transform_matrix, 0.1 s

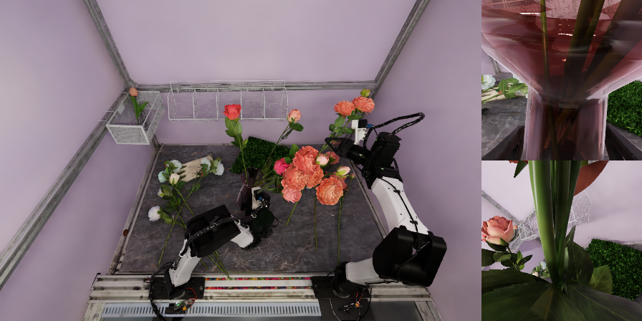R 429 -274 346, 74 66 -12, 44 -61 -66, 2. L 337 19 126, 97 25 -1, 25 -97 -4, 80. Camera -121 60 878, 65 0 -76, 0 -100 -1
right matrix: 0.506 0.441 0.742 0.429 -0.435 -0.612 0.661 -0.274 0.745 -0.657 -0.117 0.346; gripper: 0.002
left matrix: 0.018 0.254 0.967 0.337 -0.032 -0.967 0.255 0.019 0.999 -0.036 -0.010 0.126; gripper: 0.080

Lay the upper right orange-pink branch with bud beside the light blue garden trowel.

right matrix: 0.583 0.429 0.690 0.443 -0.372 -0.614 0.696 -0.264 0.722 -0.662 -0.198 0.321; gripper: 0.000
left matrix: 0.018 0.254 0.967 0.337 -0.031 -0.967 0.255 0.019 0.999 -0.035 -0.009 0.126; gripper: 0.039
